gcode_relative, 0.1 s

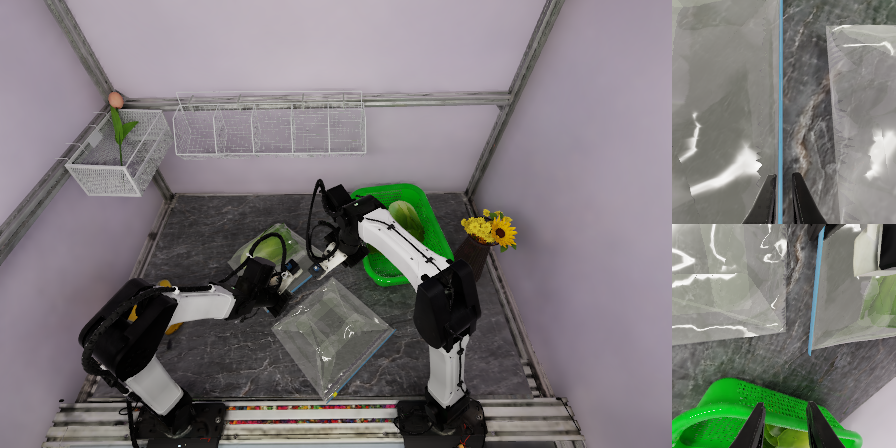R 352 -76 165, 18 17 -97, 70 67 25, 31. L 315 76 29, 43 -45 -79, -72 -69 0, 12. Camera -127 -65 894, 63 0 -77, -1 -100 -1

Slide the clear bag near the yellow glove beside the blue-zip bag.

T1 G91 G1 X0.0 Y0.0 Z0.0 A0.0 B0.0 C0.0 S30.7
T2 G91 G1 X0.2 Y-0.2 Z4.1 A-0.1 B-0.1 C0.0 S10.9
